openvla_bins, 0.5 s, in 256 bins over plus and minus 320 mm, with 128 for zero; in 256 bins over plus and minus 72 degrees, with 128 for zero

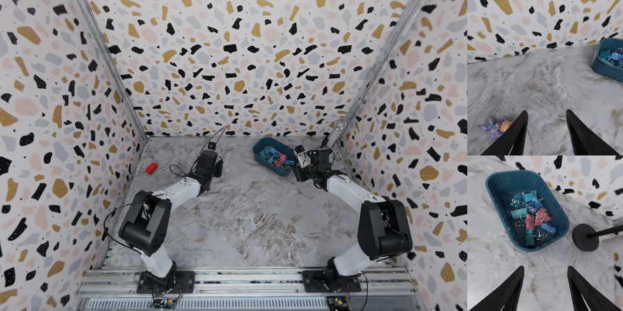R 311 57 951, -9 -10 99, 91 -41 4, 60. L -95 34 946, 8 -28 96, 99 13 -4, 59. Camera 891, 2 -64 -77

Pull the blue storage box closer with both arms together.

105 117 139 102 121 99 110 170 112 146 113 143 136 106
